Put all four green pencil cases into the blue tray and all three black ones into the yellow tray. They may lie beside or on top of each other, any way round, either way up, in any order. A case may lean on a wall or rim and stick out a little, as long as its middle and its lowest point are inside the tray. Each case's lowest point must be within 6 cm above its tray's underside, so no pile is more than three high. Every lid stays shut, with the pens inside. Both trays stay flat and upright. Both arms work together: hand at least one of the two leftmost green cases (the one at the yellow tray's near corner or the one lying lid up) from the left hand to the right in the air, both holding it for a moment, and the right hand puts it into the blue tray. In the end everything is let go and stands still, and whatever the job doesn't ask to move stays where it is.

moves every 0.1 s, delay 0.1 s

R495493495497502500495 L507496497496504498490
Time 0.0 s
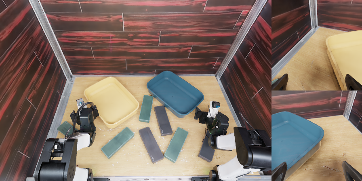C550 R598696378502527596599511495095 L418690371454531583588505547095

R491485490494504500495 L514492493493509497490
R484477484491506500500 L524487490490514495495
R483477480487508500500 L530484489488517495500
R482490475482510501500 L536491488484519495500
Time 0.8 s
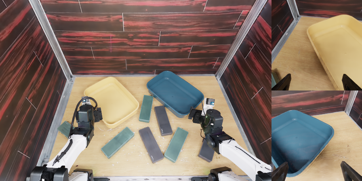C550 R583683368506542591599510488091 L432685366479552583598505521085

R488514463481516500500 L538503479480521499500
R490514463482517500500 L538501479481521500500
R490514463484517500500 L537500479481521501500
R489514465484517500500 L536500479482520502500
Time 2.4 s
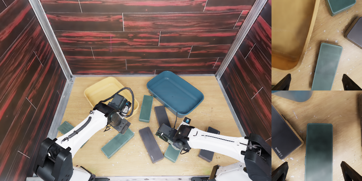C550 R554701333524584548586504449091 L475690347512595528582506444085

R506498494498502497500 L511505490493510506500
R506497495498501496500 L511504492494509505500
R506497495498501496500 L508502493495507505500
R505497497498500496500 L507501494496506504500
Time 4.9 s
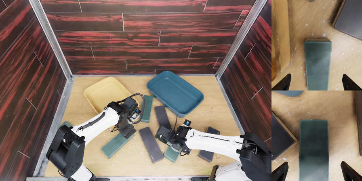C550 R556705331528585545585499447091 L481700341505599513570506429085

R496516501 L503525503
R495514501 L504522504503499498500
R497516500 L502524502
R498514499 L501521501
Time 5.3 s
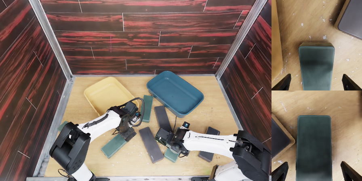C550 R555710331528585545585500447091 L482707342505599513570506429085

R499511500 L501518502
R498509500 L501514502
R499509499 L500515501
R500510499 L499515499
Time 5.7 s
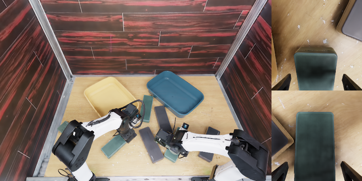C550 R555713331527585546585501448091 L482712342505599513570506429085

R500509499 L498513499
R500509499 L498513499
R500509499 L498513499
R501507498 L498511498
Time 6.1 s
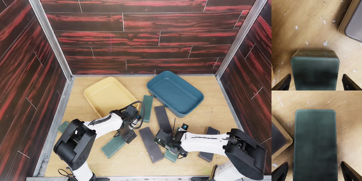C550 R555715332527585546585501448091 L482714342506599514570506429085

R501506498 L498509498
R501504498 L498506498
R501503498 L498506498
R501503498 L497506497
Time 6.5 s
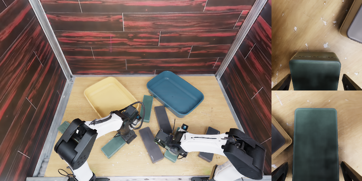C550 R554716332527585546585501448091 L483715343506599514570506429085

R501503498 L497506497
R501503498 L497505498
R501503498 L499503499
R500502499
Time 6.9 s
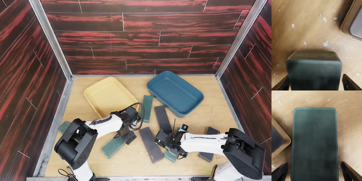C550 R555716331527585546585501448091 L482717342506599514570506429085

hold
hold
hold
hold
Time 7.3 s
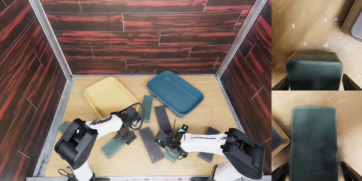C550 R555717331528585546585501448091 L482717342506599514570506429085

R499500500500500501466 L499500500500500500471
R499500500500500501466 L499500500500500500471
R500500500500500501482 L499500500500501500485
R500500500500500500489 L500500500500501500487
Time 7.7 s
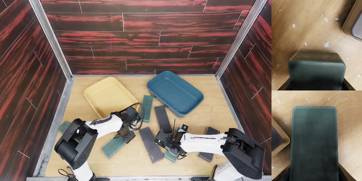C550 R555717331527585545585501448068 L482717342506599514571506429069

R500500500500500500489 L500500500500501500487
R500500500500500500489 L500500500500500500487
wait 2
R500489500 L499489500
R500478500 L499478500
R500464500 L500464500
R499451501 L501450502
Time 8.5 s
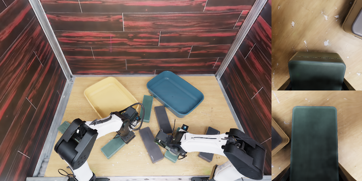C550 R555715331527585545585500448068 L481716341504599512571506429069

R501446501 L502441503
R505447498 L500440500
R508452496499500497490 L498446496
R509456496499500496490 L496452494
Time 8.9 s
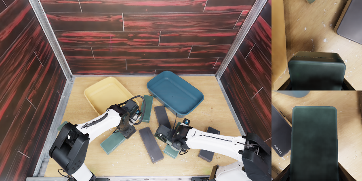C550 R553702332524585546585504448068 L483703343506599515571506430069

R509469496499500497490 L496466493
R508480497 L496477494
R508489497 L497485494
R505491499 L499486497
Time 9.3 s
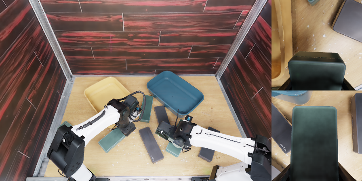C550 R554693331526586545586501448068 L482695342504599513571506429069

R503491500 L500486500
R502491501 L501486501502501498490
R501491501 L502487501502501498490
R500493502 L502490501
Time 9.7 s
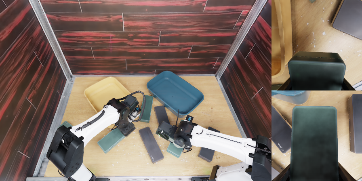C550 R555692331527586544586500448068 L482693342504599513571506429069

R500496502 L501496500
R501498502
hold
hold
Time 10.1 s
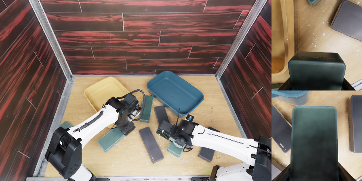C550 R555691331526586545586501448068 L482691342505599514570506429069

hold
R499494511501496499490 L499500504500494500490
R498489521501491499490 L498498507500487500490
R497486533501486500490 L497496512500480500490
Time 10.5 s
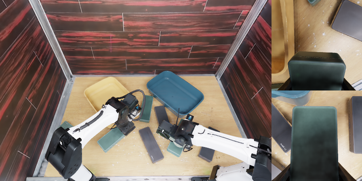C550 R555690332526586545586500450068 L482691342505599514571506430069

R494486541502482500490 L496497515500474500490
R491489545501478501490 L493500516499471501490
R486491546501475501490 L490502516498469502490
R484494547500474502490 L488502517498468502490
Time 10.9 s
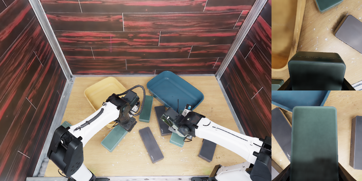C550 R557686343522585548592499460068 L483688345505599516583505445069

R481496549500473502490 L489501517498467502490
R479499550500473502490 L488502517498467502490
R478500551500473503490 L488503517498467502490
R477499551501472504490 L487504517498467503490
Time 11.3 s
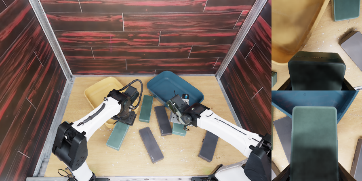C550 R556684357514585551598497479068 L481686350501599516595504470069

R477497552501472504490 L487505516498467503490
R477496552502472505490 L487506516498467503490
R477496552502473505490 L487507516498467503490
R478497552503473505490 L487509516498467503490
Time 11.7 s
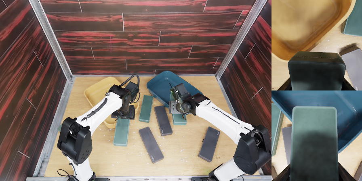C550 R555683371503586550600496500068 L480685355497599515600503498069

R478497552503473505490 L487510516498467503490
R478499552503473505490 L486512515497467503490
R478500552503473505490 L486513515498467503490
R478504550503472505490 L487516513498467503490
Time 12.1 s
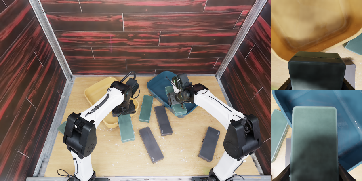C550 R553683386493587549598497521068 L479686360494599514596502527069

R479508548502473505490 L487517512498468503490
R480513546501473505490 L488517510497472503490
R481517544501473505490 L489515508498475504490
R482522541500473505490 L490512505498482504490
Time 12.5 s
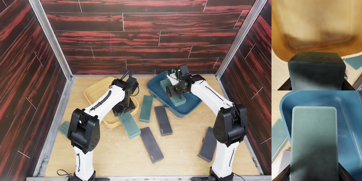C550 R550684401483586547591496540068 L478689364491599511586502551069

R483525539500473505490 L491509502498488504490
R483522531500476505490 L491508501498493504490
R484520524500479505490 L491508501498495504490
R484522512500484506490 L491509501498496504490
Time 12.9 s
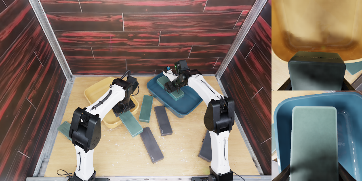C550 R549691414474587542582496557068 L478690364490599510581502558069

R485526506500489506490 L491509501498496504490
R487536503500492506490 L492508500498497504490
R488544504501494506490 L494506500498498503490
R488536505501495506490 L496503499
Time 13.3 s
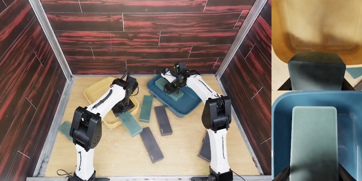C550 R548697414471588539577497564068 L476691365488599508579505561069

R488533508502496507490 L498500499
R487528510504496507490
R487529509503496507490
R488527507502496507490
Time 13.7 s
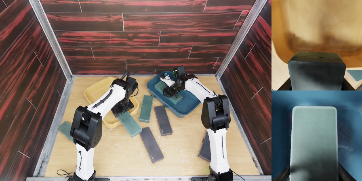C550 R548704414471588538577497564068 L475692364486599507579506561069

R488525506502496507490
R488523505502496507490
R489522505502496507490
R489521505501496507490
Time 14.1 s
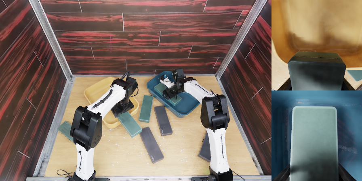C550 R548709415471587539577497564068 L475692364486599507579507561069

R489520504501496506490
R489521503501496506490
R490521502501496506490
R490520502500497506490
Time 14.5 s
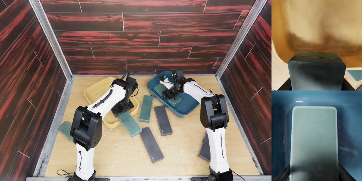C550 R548711416471587539576497564068 L475692364486599507579507561069

R490517502500497506490
R490515502501497506490
R490513502501497506490
R490513502501497506490
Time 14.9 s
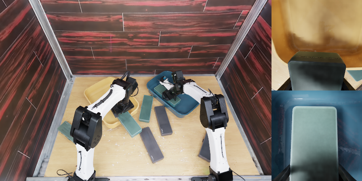C550 R548713415471587539576497564068 L475692364486599507579507561069

R490511502501497506490
R491511502500497506490
R493508501500497504490
R496504500500498503490
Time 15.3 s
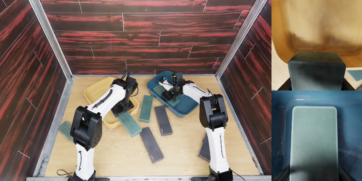C550 R546715416467586539575499566068 L475692364486599507579506561069

R498503499
R500502498
R500502498
R500502498
R500502498
R500502498
R500502499
R500502499
R500502499
R500502499
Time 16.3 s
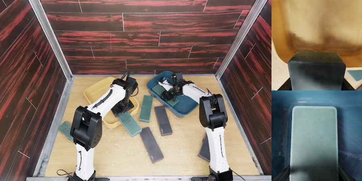C550 R545716416464585539575500567068 L475692364486599507579506561069

R500502499
R500502499499500500514
R500501499499500500511
R500501499499501499507
R502498500
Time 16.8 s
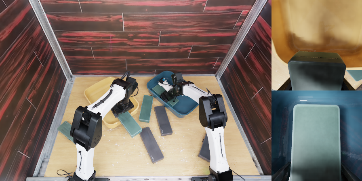C550 R545716416464585538574501567080 L475692364486599507579506561069

R502498501
R503498501
R502498501
R502487501
R503476501
R502462501
